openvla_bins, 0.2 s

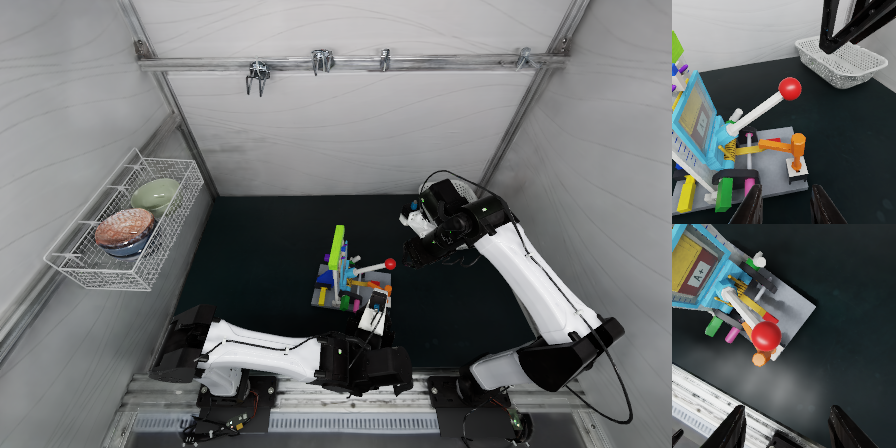R 200 85 697, -25 42 87, 89 -27 38, 52. L 97 203 663, 32 -46 83, 94 26 -22, 33. Camera 862, -1 -65 -76

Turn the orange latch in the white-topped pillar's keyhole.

128 128 128 128 128 128 140 128 128 128 128 128 128 90
